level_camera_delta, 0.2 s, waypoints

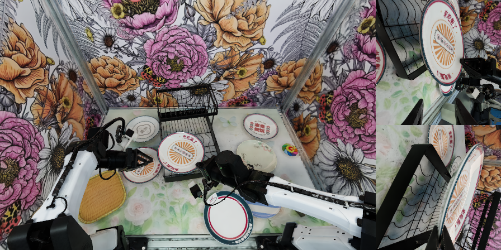R 46 622 319, -62 55 56, -42 -84 35, 5. L -152 581 314, 81 54 24, 58 -79 -20, 40. Camera 794, 0 76 65, 100 0 0

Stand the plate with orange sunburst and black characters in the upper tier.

R499496501500500501495 L499510494494499500499
